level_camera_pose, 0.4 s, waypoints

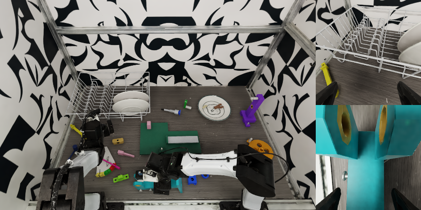R 7 851 235, -29 96 -1, 0 1 100, 78. L -291 764 496, -25 41 88, 96 -1 28, 90. Camera 887, 1 78 63, 100 -1 0
R502713309471596499500501600078 L427691374475541588596499528090

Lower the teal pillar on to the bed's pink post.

R502713309470596499501501600077
